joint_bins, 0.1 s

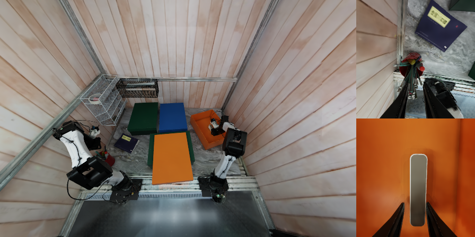R joints -17 112 74 -35 -12 -35, 411 -396 27, 35 12 -93, 32 -95 0, 43. L joints 45 81 87 -88 1 37, 181 478 219, 10 8 -99, 14 -99 -7, 26. Camera -118 -50 874, 64 -1 -77, -1 -100 0

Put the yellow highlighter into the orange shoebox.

128 125 134 118 128 128 123 130 128 127 129 127 130 72
